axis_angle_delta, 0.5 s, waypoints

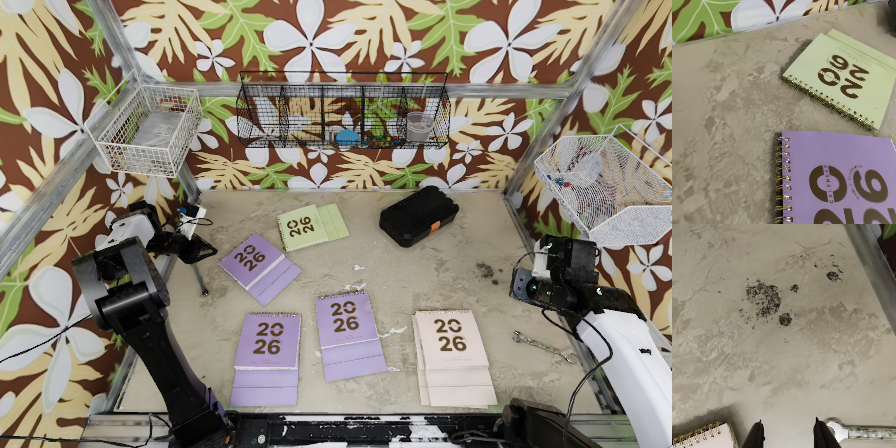R 276 -371 166, 53 -20 -82, -35 -94 0, 29. L 448 425 63, 37 -51 -78, -65 -74 18, 29. Camera -45 62 795, 63 0 -78, 0 -100 0

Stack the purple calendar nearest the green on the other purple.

right position: 0.0 0.0 0.0; rotation: 0.04 0.99 -0.14 0.1; gripper: 2.9
left position: 0.7 0.3 0.1; rotation: 0.17 -0.99 0.02 2.0; gripper: 3.0
